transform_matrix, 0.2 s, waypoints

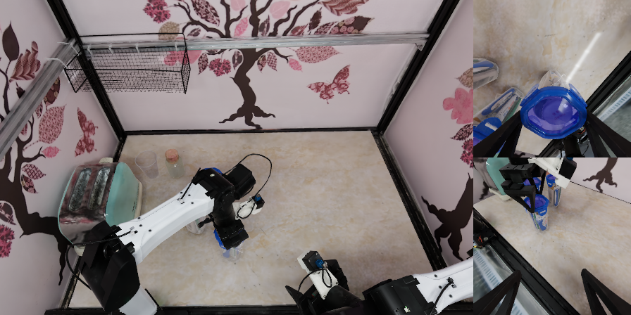R 70 -94 186, 63 51 -59, 63 -78 1, 87. L 211 86 150, 4 -9 -100, -88 -47 1, 86. Camera -125 51 882, 64 1 -77, -1 -100 -2
right matrix: 0.452 0.629 0.632 0.070 0.373 -0.777 0.506 -0.094 0.810 0.007 -0.586 0.186; gripper: 0.087
left matrix: 0.465 -0.884 0.037 0.211 -0.880 -0.467 -0.086 0.086 0.094 0.007 -0.996 0.150; gripper: 0.086

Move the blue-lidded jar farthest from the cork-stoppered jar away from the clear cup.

right matrix: 0.451 0.638 0.624 0.070 0.376 -0.770 0.516 -0.094 0.810 0.002 -0.587 0.186; gripper: 0.086
left matrix: 0.611 -0.791 0.032 0.211 -0.789 -0.612 -0.058 0.086 0.066 0.010 -0.998 0.180; gripper: 0.076
